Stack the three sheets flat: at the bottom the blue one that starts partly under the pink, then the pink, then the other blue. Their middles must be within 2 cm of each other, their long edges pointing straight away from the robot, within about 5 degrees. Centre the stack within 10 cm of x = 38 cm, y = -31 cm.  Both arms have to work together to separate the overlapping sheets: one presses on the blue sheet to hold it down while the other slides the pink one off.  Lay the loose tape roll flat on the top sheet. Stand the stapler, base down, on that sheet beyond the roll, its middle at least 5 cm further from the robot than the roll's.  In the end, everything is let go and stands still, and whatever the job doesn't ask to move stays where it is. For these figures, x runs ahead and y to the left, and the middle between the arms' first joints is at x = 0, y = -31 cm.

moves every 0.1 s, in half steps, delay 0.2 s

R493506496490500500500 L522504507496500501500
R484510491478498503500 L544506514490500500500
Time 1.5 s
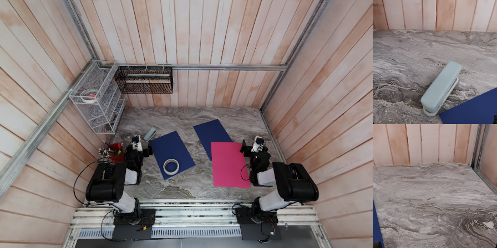C550 R602693374518516597598499482094 L436695377497522598600497503095

R469516483458498506489 L587510531482498500490
R458520477444496507489 L611510546475494500490
R452540470428498509486 L625512551469490501487
R453570458412498508492 L620528548462484503492
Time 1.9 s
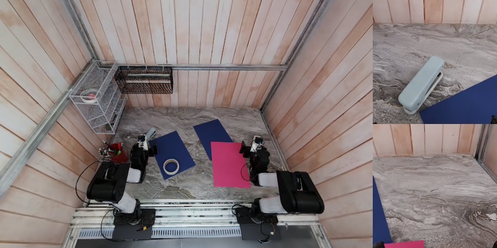C550 R598692373516525596599499484086 L447696380501527596600498499088

R454590443401500509488 L613548544456482504489
R456586434399500507492 L611556538452480507492
R455576430403500506488 L613554535452482507489
R455572428403500506492 L615550535453482509492
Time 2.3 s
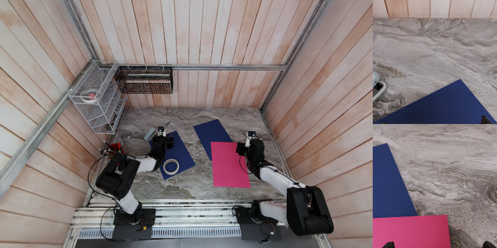C550 R589695372509556582599499490071 L472696390503540592600498498073

R456568424403500506488 L616546532455484508489
R456558424405500508491 L615550529453486511492
R458546426408498509487 L615552525453486511488
R459540428410496509492 L614552523451488511492
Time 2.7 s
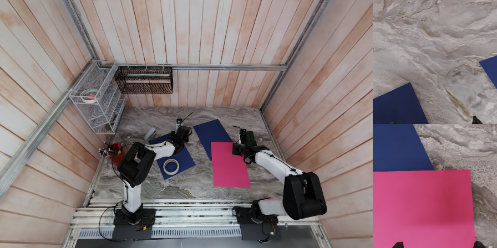C550 R581703367506586551600498492056 L497699399501556583600498501059

R460536427420498508492 L596554515454488513490
R461534429432498508500 L579556504454490515494
R468536433452498505500 L542562486462492515500
R475536446470500503500 L517566476470494513500
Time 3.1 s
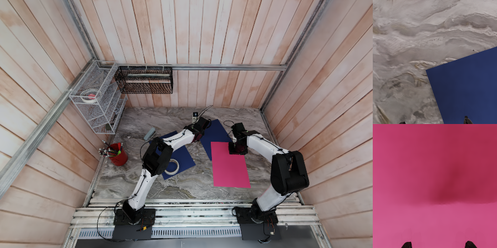C550 R575709363502599516600499494044 L520703409499569573600498503045

R485530462482500502500 L492564467476496514500
R493528471488502501500 L491548478486496509500
R497522478490502500500 L495526487493498504500
R498516482492502500500 L500514492
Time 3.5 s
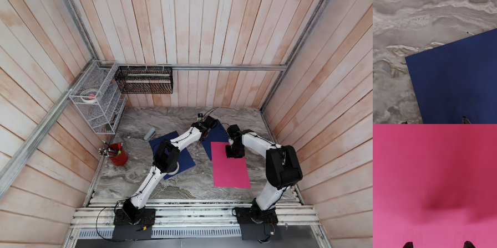C550 R572714358500600503600500495043 L525711408494577564600503506044

R496510484492500500500 L500512492
R496508482492500500500 L501512494
R497508480492500500500 L501512494
R497508480492500500500 L500512492
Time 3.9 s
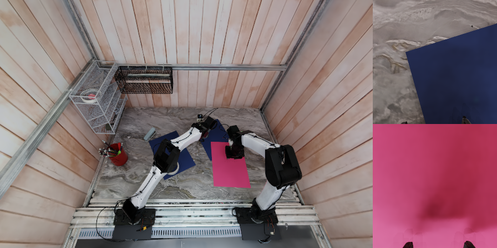C550 R572715358500600503600500495043 L524712408493578563600504506044

R498508482492500500500 L501512494
R499506486494500499500 L501512494
R499502488 L499510494
R502500491 L497508497
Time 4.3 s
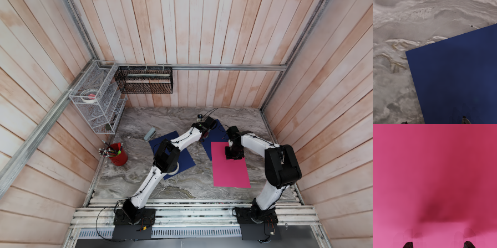C550 R571716356500600501600500495043 L525712407493578563600503506044

R501500494 L498506499
hold
hold
hold
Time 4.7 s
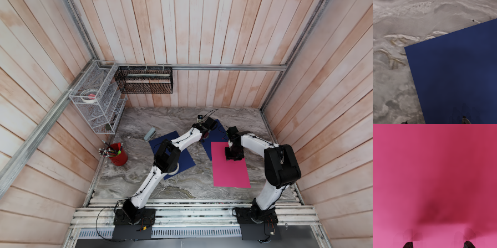C550 R571716355500600500600500495043 L525713407493578562600504506044

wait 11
L496500499
L491504496
L487506495
L485502495
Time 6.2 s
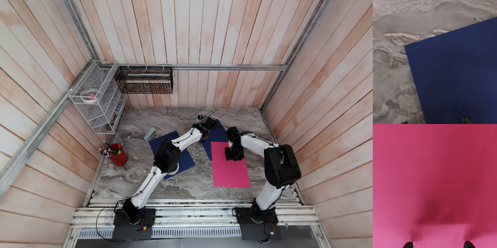C550 R571716355500600499600500495043 L524714407492579561600505506044

L492486502505498497500
L500500500500500500500
hold
hold
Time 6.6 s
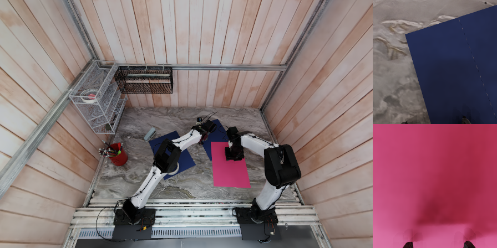C550 R571716355500600499600500495043 L523718405492579560600506506044

hold
L496506501
L499510502
L499510502
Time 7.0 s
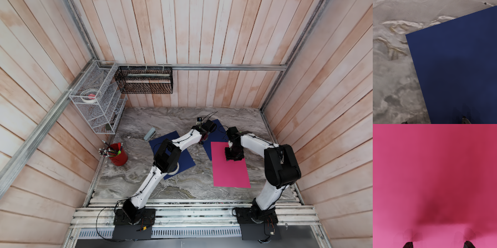C550 R571716355500600499600500495043 L523718405491579560600506506044

L499508502
L499508502
L498508500
L498508500
L499508502
L498508500
L500508500
L500508500
L498508499
L498506499
L497506497
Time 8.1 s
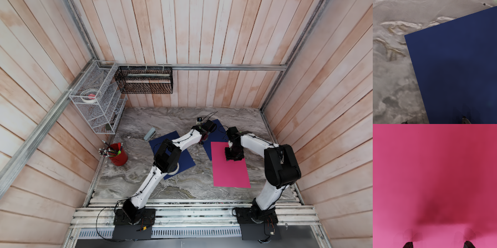C550 R571716355500600499600500495043 L523718406492579561600506506044

L497506497
L497506497
L497506497
L497506497
R500510502 L497506497
R500520502 L497506497
R500526500 L497506497
R500530502 L497506497
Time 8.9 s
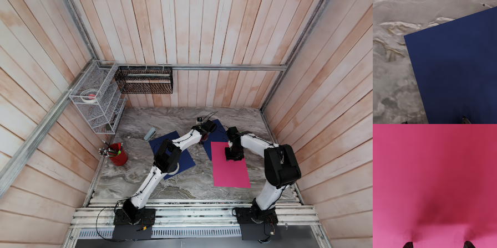C550 R571717355500600500600500495043 L524718406492579561600505506044

R500524502 L497506497
R500520502 L497506497
R500518500 L497506497
R501516498 L497506497
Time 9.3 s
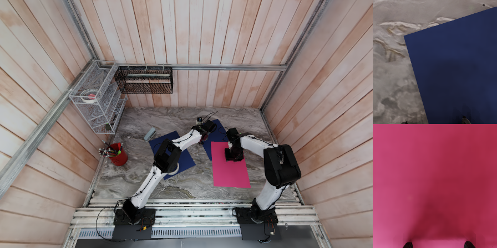C550 R571719355500600502600500495043 L524718406492579561600505506044

R520516497 L497506497
R539516499494500499500 L497506497
R572514502 L497506497
R605514502495498497500 L497506497
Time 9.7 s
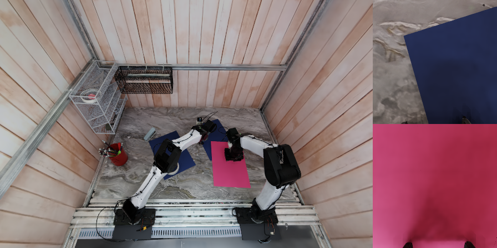C550 R571719356499600502600501495043 L524718406492579561600505506044

R630514503495498495500 L497506497
R640516500494496493500 L497506497
R639516498494492491500 L497506497
R637514499494490491500 L497506497
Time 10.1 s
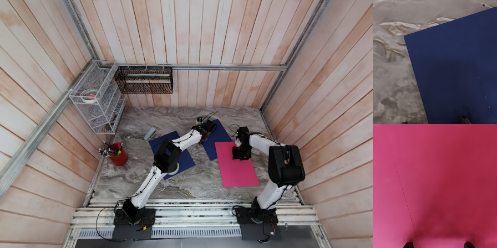C550 R585719358496600502600505491042 L524718406492579561600505506044

R634514502492488492500 L497506497
R634514504492488494500 L497506497
R630514503492488494500 L497504497
R625514500493488496500 L497506497
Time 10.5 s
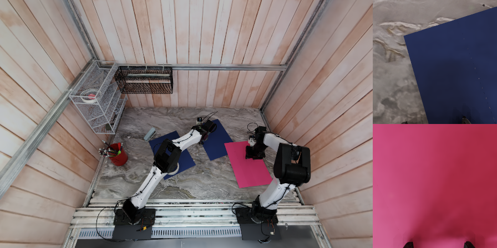C550 R608719360497600503599503490042 L524718406492579561600505506044

R602514497493488496500 L497506497
R581514496491488496500 L497506497
R556514493491490496500 L499506496
R542514494491492498500 L497504497
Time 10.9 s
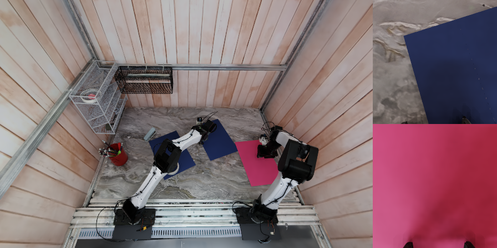C550 R624719361498600504600502491042 L524718406492579561600505506044

R531514491491494498500 L497504497
R522514491491496498500 L497506497
R517514492493498497500 L497506497
R516514490493498497500 L497504497
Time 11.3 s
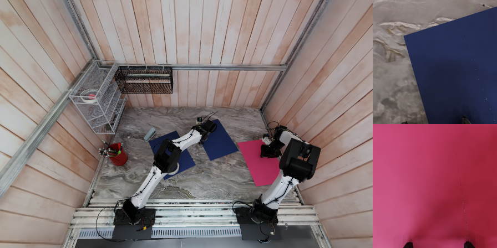C550 R628719361498600503600502494042 L524718406492579561600505506044

R515514492493498497500 L497504497
R515514492493498497500 L499504496
R515512492493500497500 L497504497
R513512493 L497504497
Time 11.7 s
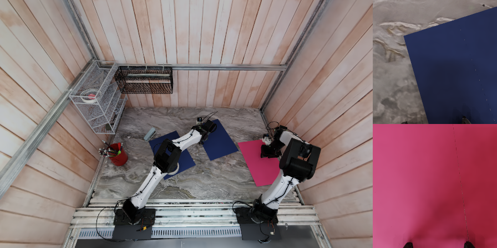C550 R628719361498600502600502495042 L524718406492579561600505506044

R513512493 L497504497
R513512493 L499504496
R513512493 L497504497
R513512493 L497504497
R512512491 L497504497
R513512493 L499504496
R512490491 L497504497500500500460
R510466491 L497504497498500500460
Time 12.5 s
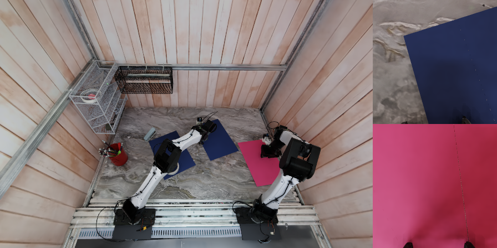C550 R628719361498600502600502496042 L524718406492579561600505506044

R465450492508494498500 L495504497499500502479
R415438495525486500500 L501502494496502499493
R366436496540478503500 L503502493496502499493
R340434510554472504500 L501502494496502499493
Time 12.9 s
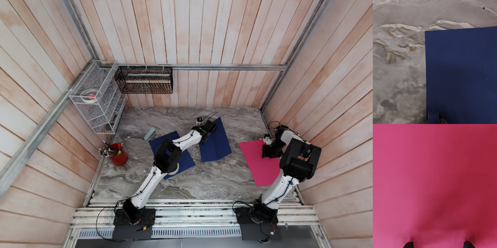C550 R628718359500600500600500496042 L524718406491578562600505507009

R358450525559476507500 L501480494
R380466530556480510500 L499458496
R419486531541492509500 L501440496
R444496534530498507500 L501424498
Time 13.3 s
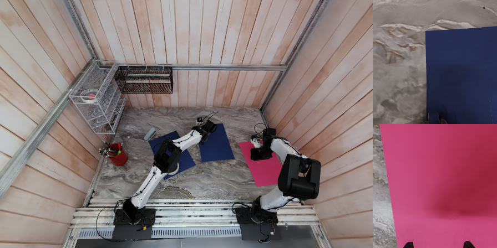C550 R605711355499598518599499513042 L523718406491578562600506507009

R466500532522502507500 L505430505
R480502527518502506500 L507436513509500494493
R487496522514502507500 L511440520515498492493
R486494518512500506500 L512440526517498492493
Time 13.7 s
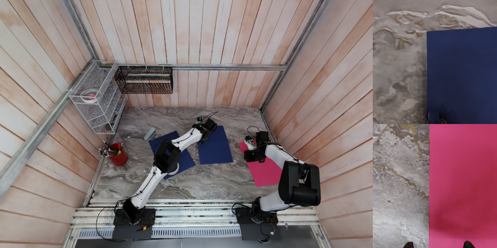C550 R598713357497596527599499516042 L522716402489583555599510505009

R485492514510500506500 L514440525516498490493
R484494510508500506500 L515440527516498490493
R485494508508500506500 L514446525516498490493
R485494508506500507500 L511454522515498492493
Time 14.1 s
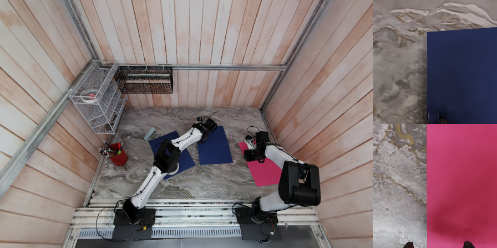C550 R598713358497595530599498515042 L522715402489583555599510505009

R487494507506500507500 L506466517513498495493
R490492509505500505500 L504468516511498495493
R493492506 L503470512509498496493
R497494503 L502474508508500498493
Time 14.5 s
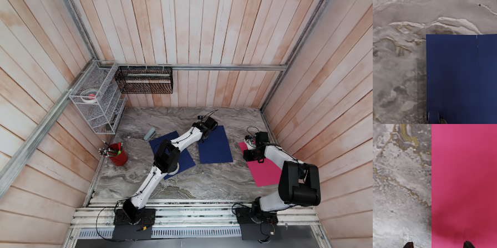C550 R597714359495595531599500514042 L523712404491581558600507505009

R500494502 L499478506
R502494500 L499482504
R502496500 L498494500
L497506497
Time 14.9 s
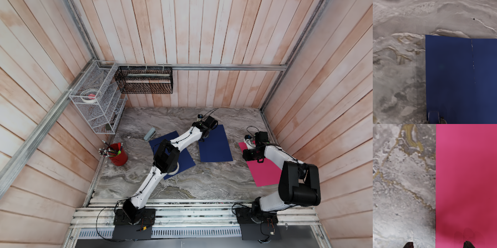C550 R596713359494595532599501515042 L524709405492579560600506506009

L497514495
L497514495
L497514495
L497512495
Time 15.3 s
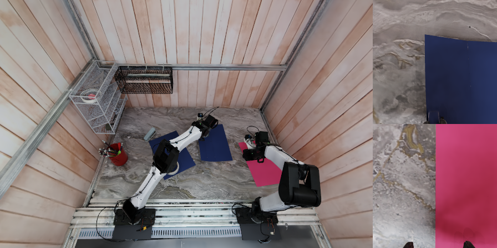C550 R596713359494594533599501515042 L524707406493578562600505506009

L497510497
L500508498
hold
hold
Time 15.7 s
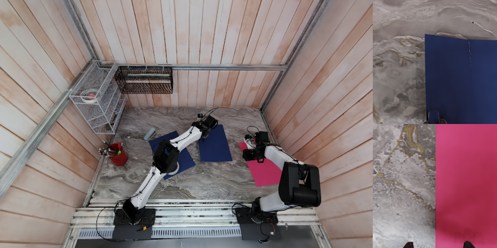C550 R596713359494594533599501515042 L524709405492579561600506506009

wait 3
R501514498 L483502481
R503528493 L465502465498504500493
R504536493 L443510441500506498493
R503536497 L443500441506510492493
R505530505 L460492460511510487493
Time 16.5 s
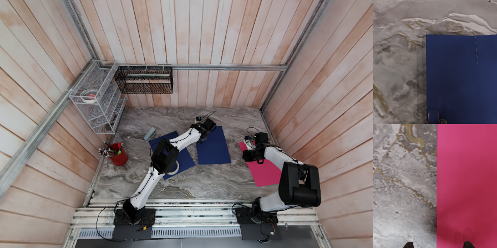C550 R596715358494595532599501515042 L518713400489581557599511505009

R504526507 L479490482513508485493
R503520505 L498492499511506485493
R503514505 L500498498507506488493
R503510505 L504494501506504488493
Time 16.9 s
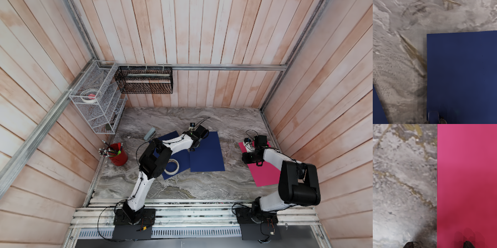C550 R596718357494594533599501514042 L509715391490581558599511501009

R503510503 L505490503504504491493
R502510501 L508486506504502491493
R502510501 L507486504502502491493
R502510501498500500460 L505488503503502493493
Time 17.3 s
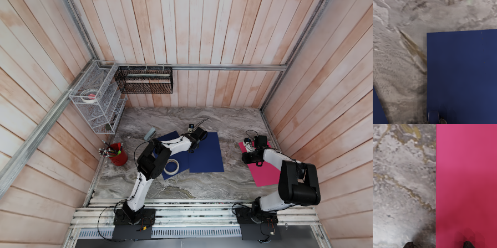C550 R596719358495594533599501514042 L508716390493580560600509500009

R500506500500502500460 L502490501503502493493
R497508497498500500479 L502490501501500494493
R501506494496502499493 L502494501
R503506493496502499493
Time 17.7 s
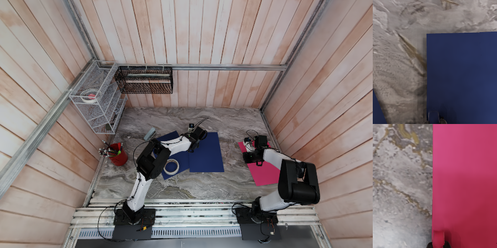C550 R596719359494594535599501515008 L509715390495579561600507500009

R501506494496502499493
R501506494
R501506494
R501506494
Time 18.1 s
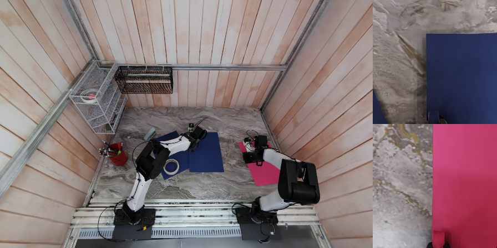C550 R596719359494594535599501515008 L509714390496580560600506499009

R501506494
R501484494
R501464494
R501446496
R501432498
R502440500
R501450506506502499493
R501464506506500499493
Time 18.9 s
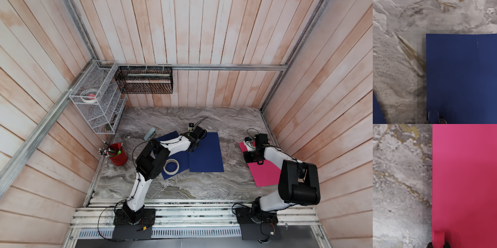C550 R597716357494595530599501514008 L509714390496579561600505499009

R500468508508500498493
R501466514510500500493
R502466516510502500493
R502468516510500500493
